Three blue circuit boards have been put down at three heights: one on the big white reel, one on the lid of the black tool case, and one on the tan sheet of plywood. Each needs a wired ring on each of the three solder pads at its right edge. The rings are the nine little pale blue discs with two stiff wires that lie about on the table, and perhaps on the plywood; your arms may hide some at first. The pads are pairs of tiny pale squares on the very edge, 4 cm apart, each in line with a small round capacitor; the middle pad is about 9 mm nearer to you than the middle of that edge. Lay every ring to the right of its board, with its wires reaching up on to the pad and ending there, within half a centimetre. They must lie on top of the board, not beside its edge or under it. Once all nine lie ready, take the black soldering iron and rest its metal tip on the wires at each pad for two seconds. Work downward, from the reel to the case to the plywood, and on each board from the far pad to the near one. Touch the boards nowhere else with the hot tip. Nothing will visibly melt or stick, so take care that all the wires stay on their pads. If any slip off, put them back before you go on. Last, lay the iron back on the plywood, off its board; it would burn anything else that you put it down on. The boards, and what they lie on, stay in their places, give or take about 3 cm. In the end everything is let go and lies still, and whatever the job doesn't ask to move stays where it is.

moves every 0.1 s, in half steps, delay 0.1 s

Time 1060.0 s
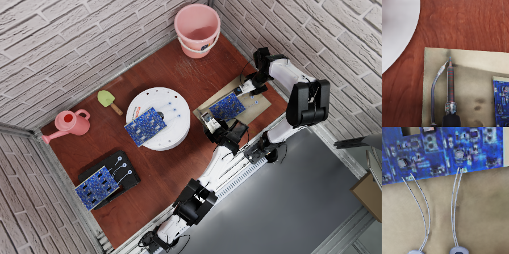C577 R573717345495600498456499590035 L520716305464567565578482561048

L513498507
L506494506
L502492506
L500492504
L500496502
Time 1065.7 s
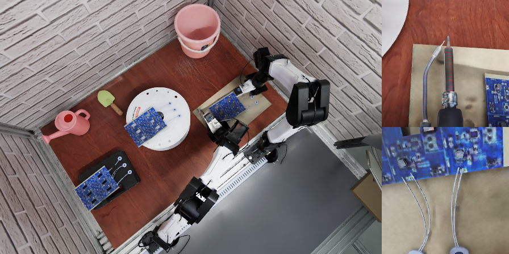C577 R573717345495600498456499590035 L522718307466565568579480559028

L500508498
L500508498
L498508500
L498508500
L498508500
L500508498
L498508500
L492480495500498500490
L485452489498496498490
L479426482496494496490
L474400480497492492490
L470378478501492488490
L466376476501490486490
L462392469497490486490
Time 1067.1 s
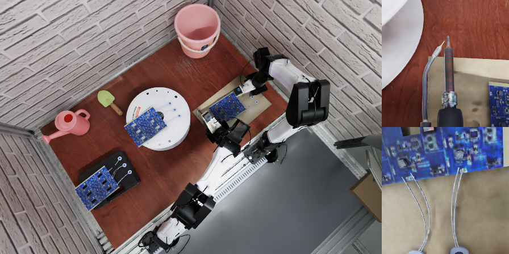C577 R573717345495600498456499590035 L519707304464567565578483561028

L459410465493490484490
L450440451487488485490
L442456442485486483490
L433470435485482481490
L426480425482482479490
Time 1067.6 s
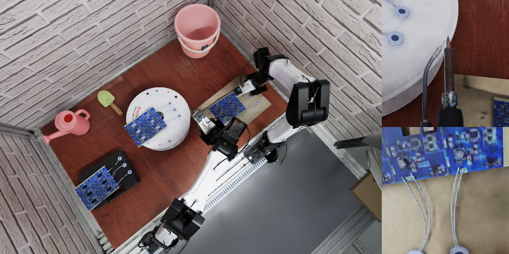C577 R573717345495600498456499590035 L510693299463571561572480566028

L426490421480480479490
L428492421481480481490
L432494423483480481490
L432496421483480481490
L432496421481480481490
